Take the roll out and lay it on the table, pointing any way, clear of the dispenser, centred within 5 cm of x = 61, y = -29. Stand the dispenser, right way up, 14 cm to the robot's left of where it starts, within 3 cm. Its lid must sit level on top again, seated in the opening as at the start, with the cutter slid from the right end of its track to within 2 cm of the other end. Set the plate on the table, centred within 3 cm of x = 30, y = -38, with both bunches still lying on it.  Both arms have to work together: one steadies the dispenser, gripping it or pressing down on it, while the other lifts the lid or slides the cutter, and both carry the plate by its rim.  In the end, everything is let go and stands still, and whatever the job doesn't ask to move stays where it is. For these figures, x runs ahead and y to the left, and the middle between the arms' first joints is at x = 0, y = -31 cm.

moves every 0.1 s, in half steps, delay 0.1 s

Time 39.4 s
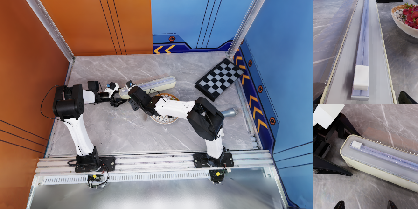C562 R469694371457565562581497559052 L446718386591530528532493405081

R667468511498530504511 L488378507509504514500
R671482507494528500517 L489352513509506520500
R671486505494528498511 L493350512507506524500
R668486501492526498516 L520388505501506522500
R666490497492524496511 L546424500495506520500
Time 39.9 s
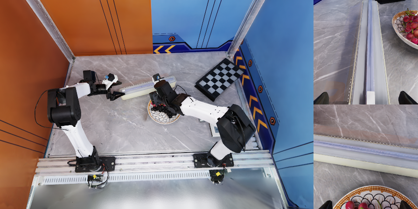C562 R502687375469565569591500541078 L445700390586542528531499405081

R650494494492520496514 L576460506493504518500
R634500491492516494508 L593472521497502516500
R595508487492510494507 L600478537501498514500
R567512484492504494500 L601482551505496514500
R535514482494500496500 L591488557505494512500
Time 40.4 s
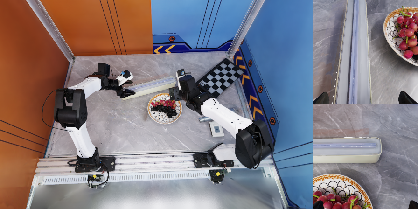C562 R526684377480567571596500528094 L466702389580556518524497403081

R521514483496498496500 L583488556505492510500
R513512485 L559480549506492504460
R513510487 L538472542506492500460
R513508489 L516464535508494496471
R513506489 L506460530510496493492
